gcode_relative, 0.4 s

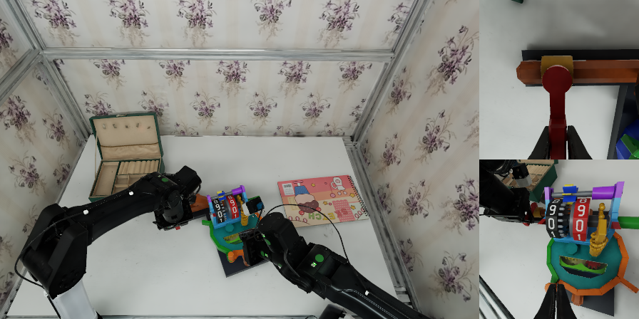R 210 -85 177, 56 55 -62, 52 -82 -25, 0. L 301 118 72, 16 6 -98, 35 -94 0, 16. Camera -113 -62 867, 65 -1 -76, 0 -100 2

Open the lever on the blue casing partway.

T2 G91 G1 X-3.0 Y10.2 Z-0.9 A0.1 B-0.4 C-11.4 S15.1
